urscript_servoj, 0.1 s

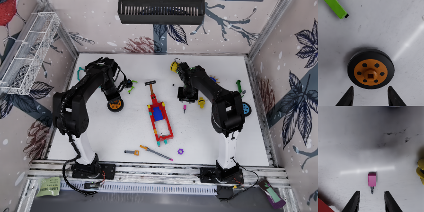R joints 24 121 97 -67 1 31, 366 -143 55, 0 -1 -100, -12 -99 1, 35. L joints -9 111 88 -66 1 50, 358 242 75, 1 0 -100, -86 -52 -1, 46. Camera -100 -22 908, 45 3 -89, 4 -100 -1
servoj([0.4246, 2.1043, 1.6969, -1.1761, 0.0215, 0.5328]) # right
rq_move(159) # right
servoj([-0.1648, 1.9370, 1.5369, -1.1581, 0.0211, 0.8651]) # left
rq_move(129) # left

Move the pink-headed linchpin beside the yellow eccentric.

servoj([0.4251, 2.1052, 1.6980, -1.1815, 0.0191, 0.5311]) # right
rq_move(160) # right
rq_move(128) # left
